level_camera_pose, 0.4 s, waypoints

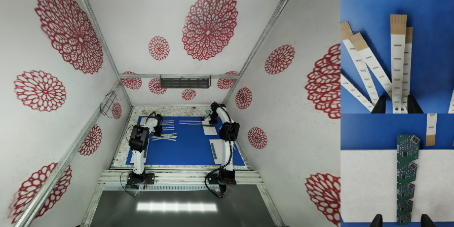R 417 823 568, 0 100 -2, 4 2 100, 41. L -108 862 459, 10 99 -2, 19 0 98, 24. Camera 881, 0 76 65, 100 0 0
R604706392500600498504502600041 L473715365510599498519500598024

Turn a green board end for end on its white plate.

R602714393500600501505499600041 L473715365510599498519500598023
